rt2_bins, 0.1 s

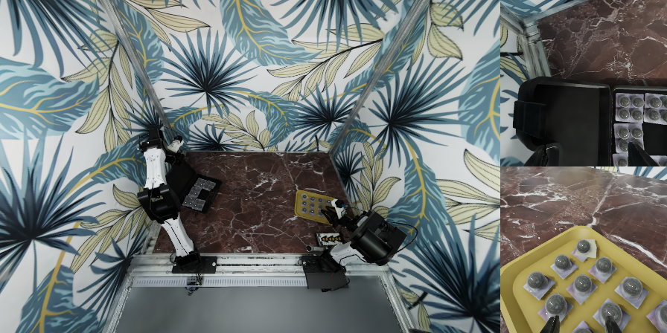R 249 -370 74, 74 51 -43, 56 -83 -1, 34. L 473 444 229, 49 -4 -87, -28 -95 -12, 62. Camera -103 63 900, 62 -2 -78, -1 -100 2

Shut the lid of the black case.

0 128 128 128 128 128 128 161 130 131 127 127 128 128 86
